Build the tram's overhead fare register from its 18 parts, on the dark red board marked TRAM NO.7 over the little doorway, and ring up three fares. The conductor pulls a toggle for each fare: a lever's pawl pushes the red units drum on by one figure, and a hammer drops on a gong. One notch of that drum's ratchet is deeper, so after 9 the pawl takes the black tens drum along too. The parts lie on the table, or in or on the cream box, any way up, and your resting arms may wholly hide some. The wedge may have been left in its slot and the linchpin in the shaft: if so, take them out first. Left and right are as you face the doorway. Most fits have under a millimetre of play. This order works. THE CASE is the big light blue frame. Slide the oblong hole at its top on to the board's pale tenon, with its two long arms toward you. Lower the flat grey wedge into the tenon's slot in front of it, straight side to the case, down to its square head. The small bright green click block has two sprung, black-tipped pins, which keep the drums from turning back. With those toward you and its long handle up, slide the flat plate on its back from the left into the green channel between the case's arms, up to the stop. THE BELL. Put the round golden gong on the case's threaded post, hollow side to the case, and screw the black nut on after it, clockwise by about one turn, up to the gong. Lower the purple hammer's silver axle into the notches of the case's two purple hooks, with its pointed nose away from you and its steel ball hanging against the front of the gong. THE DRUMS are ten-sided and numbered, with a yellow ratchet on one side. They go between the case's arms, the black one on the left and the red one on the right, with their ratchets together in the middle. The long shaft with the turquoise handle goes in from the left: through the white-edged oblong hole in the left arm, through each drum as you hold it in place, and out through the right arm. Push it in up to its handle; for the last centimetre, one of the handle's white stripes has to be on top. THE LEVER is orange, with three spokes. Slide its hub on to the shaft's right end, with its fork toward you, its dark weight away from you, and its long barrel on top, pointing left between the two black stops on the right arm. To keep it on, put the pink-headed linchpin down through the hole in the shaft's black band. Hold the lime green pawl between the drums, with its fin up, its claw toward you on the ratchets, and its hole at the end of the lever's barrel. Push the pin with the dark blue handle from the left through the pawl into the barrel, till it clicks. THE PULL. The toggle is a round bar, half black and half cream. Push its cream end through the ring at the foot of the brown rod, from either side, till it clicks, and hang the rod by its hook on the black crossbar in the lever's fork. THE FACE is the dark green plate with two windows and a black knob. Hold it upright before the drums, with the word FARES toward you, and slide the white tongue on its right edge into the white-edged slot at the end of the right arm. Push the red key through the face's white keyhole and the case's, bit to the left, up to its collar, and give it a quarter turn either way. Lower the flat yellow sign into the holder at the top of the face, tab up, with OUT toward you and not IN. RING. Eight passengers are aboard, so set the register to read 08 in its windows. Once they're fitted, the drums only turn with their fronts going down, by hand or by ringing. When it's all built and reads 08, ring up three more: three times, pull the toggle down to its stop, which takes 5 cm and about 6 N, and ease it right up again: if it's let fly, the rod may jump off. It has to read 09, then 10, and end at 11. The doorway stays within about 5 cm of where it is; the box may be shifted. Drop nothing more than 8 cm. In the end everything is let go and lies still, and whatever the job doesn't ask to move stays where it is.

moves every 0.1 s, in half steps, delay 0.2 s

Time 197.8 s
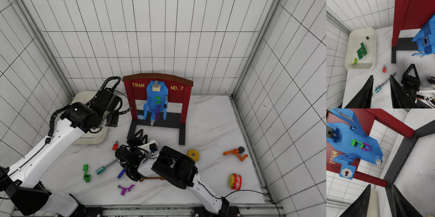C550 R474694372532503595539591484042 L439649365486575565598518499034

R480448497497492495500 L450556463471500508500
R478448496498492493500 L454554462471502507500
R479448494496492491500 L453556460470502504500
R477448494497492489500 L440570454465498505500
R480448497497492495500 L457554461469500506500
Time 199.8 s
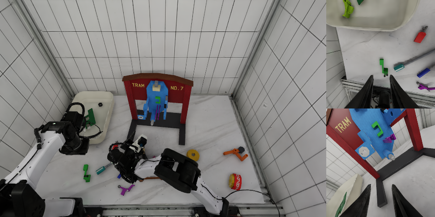C550 R467691368524507597578558476042 L402688341486598513599513509034

R477444487492488477500 L492556469478500483500
R477442485491488473500 L497552472480502484500
R476440483489486466500 L499542473481502486500
R476438481488484461500 L504530478482504489500
R477438479488482459500 L509518484486506492500
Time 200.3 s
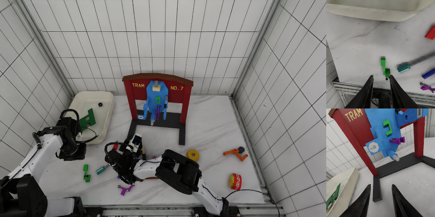C550 R465690366521509597591536478042 L398698337494600506599506513034

R481440480487482459500 L508514486487504494500
R481442478487482457500 L507514483487504494500
R483442479487482457500 L507514481485502494500
R486442477489482457500 L507512481487502494500
R486440475488482459500 L505508483488502497500
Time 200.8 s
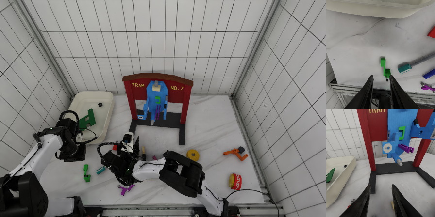C550 R462687362515512598599504485042 L398700337496600505599504512034

R489440474488482459500 L501502488494500498500
R490438475488482459500 L500500492
R494440476488482461500 L499500496
R498442479489484466500
R497444481490486475500
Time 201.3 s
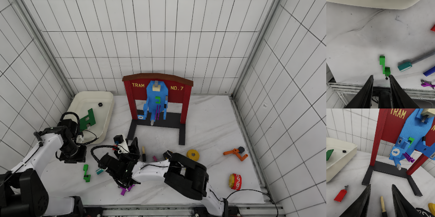C550 R461684358510517598595470496042 L398701335498600500599502511034

R499446481491488479500
R501448482493488481500
R503446480492488483500
R502446484494490490500
R499448487498492499500
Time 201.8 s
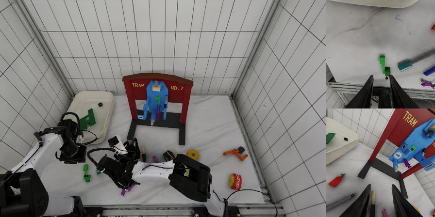C550 R462683354507522597585448506042 L398701335498600500599502511034

R496450493500494506500
R495452495501496511500
R495452495503498513500
R497452495502498515500
R497454497502500515500
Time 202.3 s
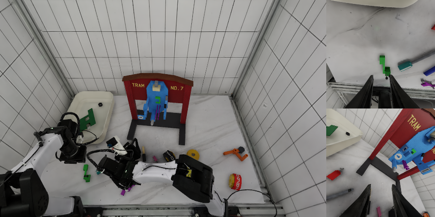C550 R462682353506525597580440510042 L398701335498600500599502511034

R496468499501500513500
R496486501500500506500
R500504500
R500510500
R500510500
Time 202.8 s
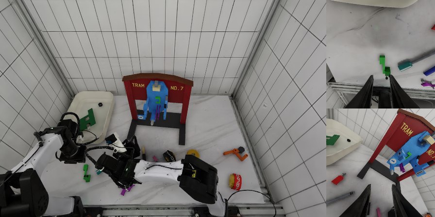C550 R462675353504524597583445510042 L398701335498600500599502511034

R500508500
R502508501
R502508501
R500508500
R502508501
R500508500
R500508500
R507502490496496484500
R514498481490490470500
R524494473485484456500
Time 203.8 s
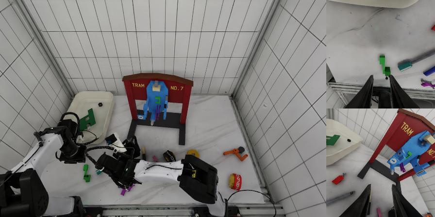C550 R462675353504524597583446510042 L398701335498600500599502511034

R533482470482482451500
R551470466479480450500
R562470463475480449500
R579478464471486457500
R590488467467492462500
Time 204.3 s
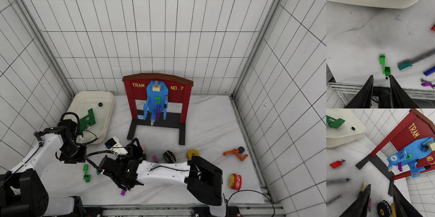C550 R466674348502533594568430523042 L398701335498600500599502511034

R593496470467496468500
R601504474468506481500
R606508476469514493500
R601510480471518500500
R600510484472526511500
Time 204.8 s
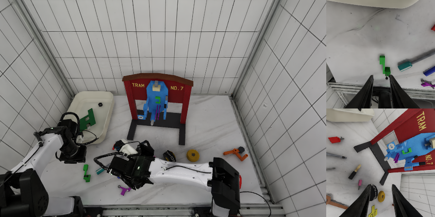C550 R480671342504549587554425539042 L398701335498600500599502511034

R596512485472534517500
R591516486475540524500
R587518485476544527500
R581518485480544528500
R577516486482546528500
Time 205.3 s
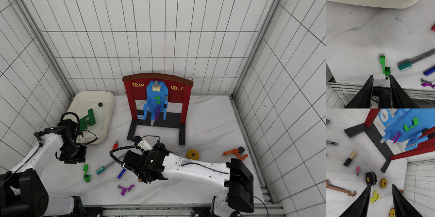C550 R495673340513562578565436540042 L398701335498600500599502511034

R570516488486548529500
R563518489486548529500
R559520489488550528500
R557520489488550528500
R553518490489550526500
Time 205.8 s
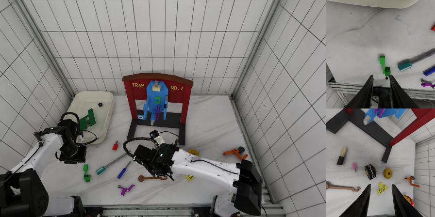C550 R508678338521573565586455523042 L398701335498600500599502511034

R553518490491550526500
R548518491491550526500
R546518490491550526500
R544518491491552525500
R542520491491552525500
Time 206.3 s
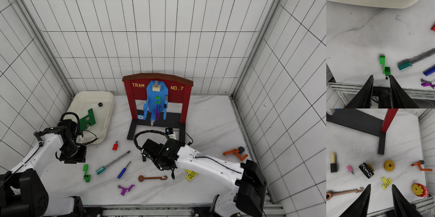C550 R516682338526581553596472496042 L398701335498600500599502511034

R540520490492552523500
R538522492492552523500
R535520493494552523500
R535522495492552523500
R532522496492552523500
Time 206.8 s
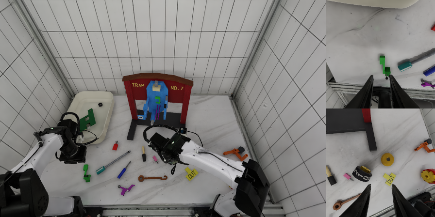C550 R522687338528587540593486466042 L398701335498600500599502511034

R527522499494552523500
R524526503494550523500
R524528505492550521500
R523530508490550522500
R520534510490550522500
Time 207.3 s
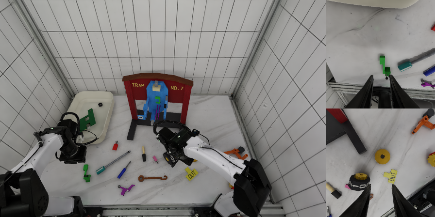C550 R528692339526592528578496438042 L398701335498600500599502511034

R522540512486550521500
R521544514486550521500
R519544520485548523500
R521544522485546523500
R520542524485542523500
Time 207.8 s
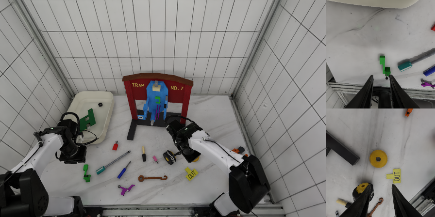C550 R532697342520597516557502418042 L398701335498600500599502511034

R518540524486536521500
R511528513489524516500
R509524513492516514500
R507520510492512512500
R514522510490512512500
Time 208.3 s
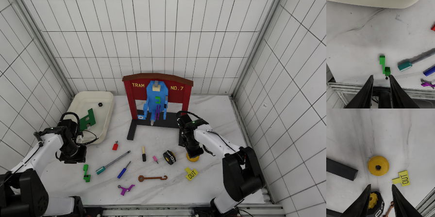C550 R536704348510599505532502405042 L398701335498600500599502511034

R512520508491508510500
R511518505492506508500
R509516505492504506500
R509518505492504506500
R511516505492502506500
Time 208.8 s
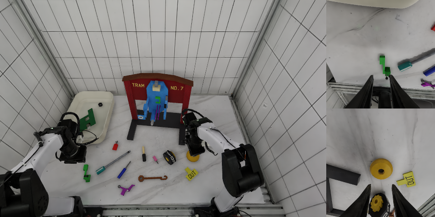C550 R538707351503600503523503403042 L398701335498600500599502511034

R511512505493502504500
R508508500495498503500
R504506499495496503500
R502504499496496501500
R505504497496496501500
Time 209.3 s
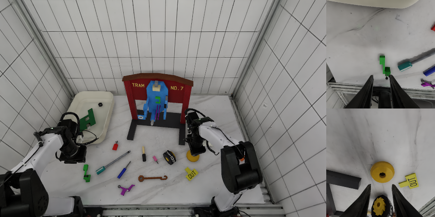C550 R539709352500600502519502402042 L398701335498600500599502511034

R505504495494496500500
R505504495494496500500
R505504495494496498500
R504500495
R501496496
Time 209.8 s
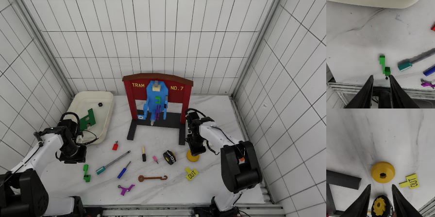C550 R539709352499600501520501402042 L398701335498600500599502511034

R501496498
hold
hold
hold
hold
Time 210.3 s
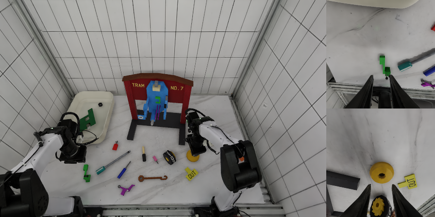C550 R539709352499600499522499402042 L398701335498600500599502511034

hold
hold
L500506500500500500516
L502510501500500500516
L502510501500500500508
L501506502
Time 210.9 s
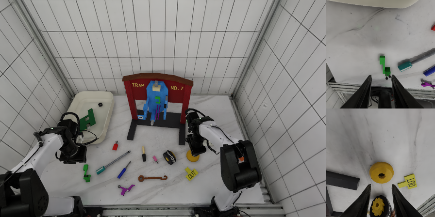C550 R539709352499600499522499402042 L398701335498600500599502511045

L501502504
hold
hold
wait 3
L504514501498502499484
L506526502498504499484
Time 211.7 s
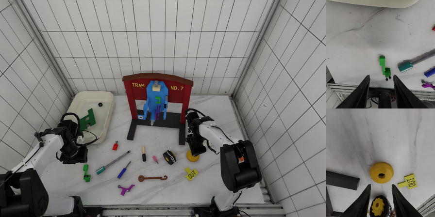C550 R539709352499600499522499402042 L398702335498600500599502511049

L504536499498504499491
L506538502
L503538505
L502538509
L502540509
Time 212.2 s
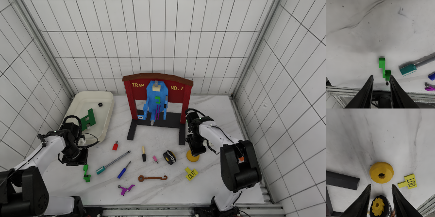C550 R539709352499600499522499402042 L399707334498600499599502511034

L502538509
L502528509
L502522509
L500520508
L501522504
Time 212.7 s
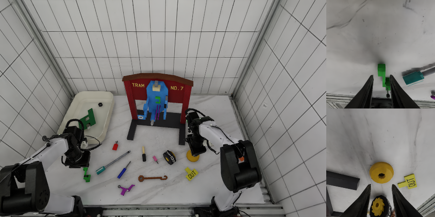C550 R539709352499600499522499402042 L399714334498600499599502510034

L501522502
L501522502
L501522502
L501516502
L501510502
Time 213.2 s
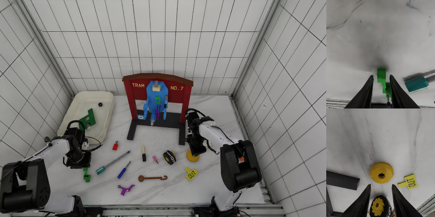C550 R539709352500600499522499402042 L399717335498600500599502510034

L501504502
L502504501
L502504499
L502504499
hold
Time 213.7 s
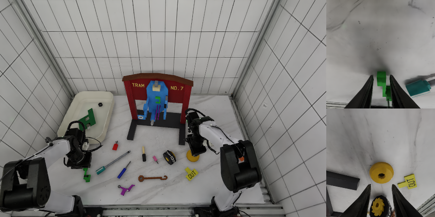C550 R539709352500600499522499402042 L399719335498600501599502510034

hold
hold
hold
L501500498498500499466
L501500498498500499466
L501500498498500499484
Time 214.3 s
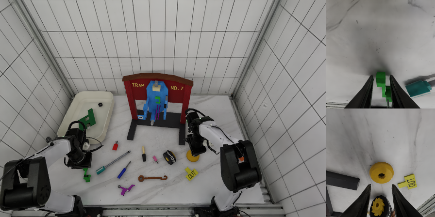C550 R539709352500600499522499402042 L399719335498600500599502510025

L498500499500500500483
L499500498500500500483
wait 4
R498506499500500500540
R498512499500500500540
R499518498501500498526
R501522496501500498506
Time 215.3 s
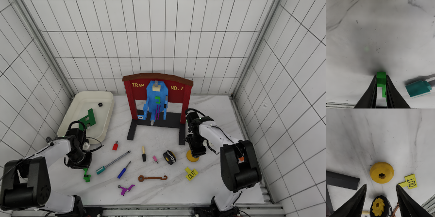C550 R539709352500600499521500402071 L399719335498600500599502510017

R503526490
R501528488
R501528490
R501528490
R501530490
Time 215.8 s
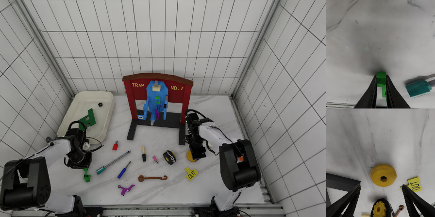C550 R539712353500600501521501402087 L399719335498600500600502510017

R501532490
R501526490
R502524492
R503524490
R505526491
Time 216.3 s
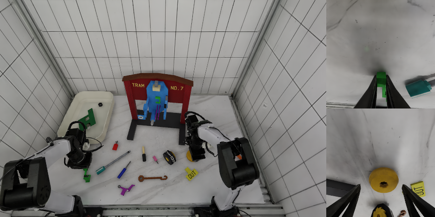C550 R539716353500600501521501402087 L399719335498600500600502510017

R505528489
R505528489
R503522488
R503516488
R503510490
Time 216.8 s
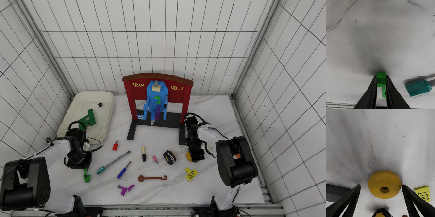C550 R539719353500600501521501402087 L399719335498600500600502509017

R503510488
R504510487
R506510487
R505508489
R502504492
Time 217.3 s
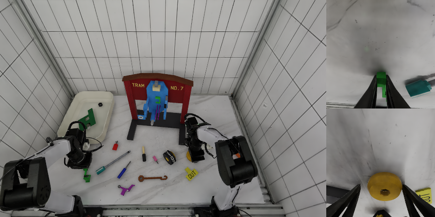C550 R539720353500600501521501402087 L399719335498600500600502509017

R501502496
R501502496
R501502496
R501502496
R501502496
R501502496
R501502496
R501502496
R501502496
R501502496
R501502496499500498460
R501502496499500498460
R500502500501500498460
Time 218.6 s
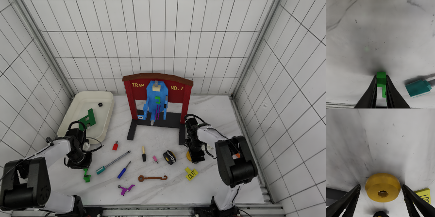C550 R540720352500600500521500402079 L399719335498600500600502509017

R499500502501500498460
R499500502501500498460
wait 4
R500484500 L500486500
R501470498 L500472500
R499450498501496498490 L500458500
R495430496501494496490 L499444510
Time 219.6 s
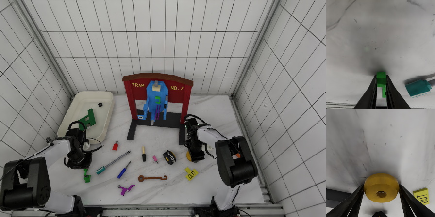C550 R540720352501600500521500402071 L399719334498600499600502509017

R486418498510484494490 L498430522511500499490
R479414500521478491490 L497424526515500498490
R478422496524472488490 L503424528522504494490
R481432495525468486490 L508428529527508491490
R483442495525470484490 L513432537537512487490
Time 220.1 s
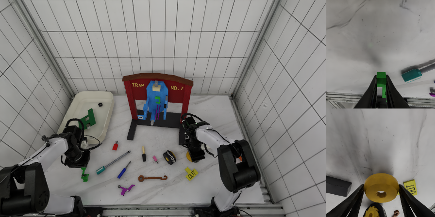C550 R538713349506600501530499404071 L399711334498600499600502509017

R485446494526470482490 L516436546541514487490
R482446499528472483490 L522438556545518488490
R481444503528472483490 L528440564549520487490
R479442507529474485490 L531440569551520487490
R479440509529474485490 L534440572553522488490
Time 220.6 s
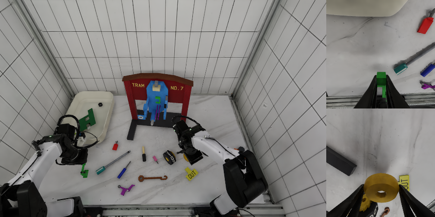C550 R534706346515598516550506414071 L402702337505599516600494503017

R476438510531476486490 L540438573553522488490
R474436511531476486490 L543436576555524488490
R469434514532478488490 L550428582557526489490
R465430515534478491490 L553422585561528488490
R457420519536478491490 L558414589563530489490
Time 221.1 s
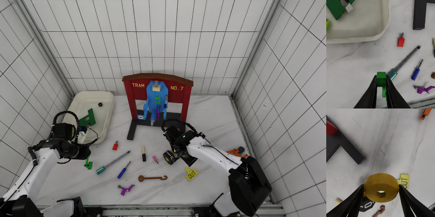C550 R529700345521593531567510426071 L408695345514591538599488491017

R448412523540476492490 L561410587564530487490
R434402527543476493490 L565402587566530487490
R424398527547474494490 L570396586566530485490
R410396525549474495490 L575390581566532485490
R400398524551474496490 L578382578566532485490
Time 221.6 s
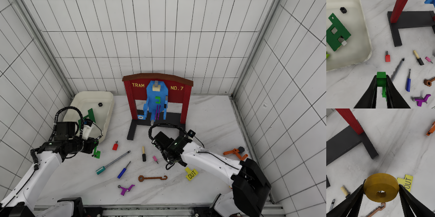C550 R519692345521584550580514442071 L418687355527577557595486473017

R400410524547476496490 L572388568563530484490
R407418522544480500490 L568394561558526485490
R409420522541484503490 L564400555554524486490
R405424521540484507490 L561406548549524487490
R400428518540484507490 L557406541547522486490
